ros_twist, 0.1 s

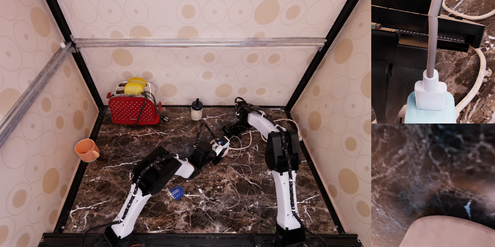R 471 -130 43, 2 53 -85, -68 -62 -40, 0. L 411 -122 63, 63 -72 -29, -77 -60 -20, 27. Camera -124 62 885, 64 0 -77, 0 -100 1

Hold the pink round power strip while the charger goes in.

right_twist: {linear: {x: 0.000, y: 0.000, z: 0.000}, angular: {x: 0.00, y: 0.00, z: 0.00}}
right_gripper: {position: 0.000}
left_twist: {linear: {x: -0.007, y: 0.009, z: -0.003}, angular: {x: -0.13, y: 0.12, z: 0.05}}
left_gripper: {position: 0.000}
